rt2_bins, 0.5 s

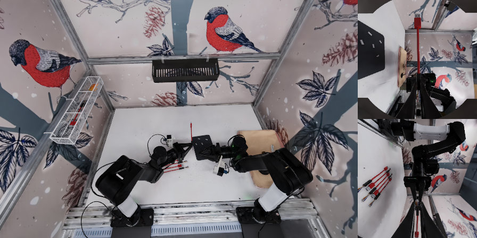R 249 -40 182, -5 100 0, 2 0 100, 12. L 299 14 181, 50 -87 -2, 2 -1 100, 7. Camera -101 73 891, 64 0 -77, -2 -100 -1

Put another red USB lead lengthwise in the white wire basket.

0 130 143 128 128 129 129 255 128 128 128 128 128 128 255
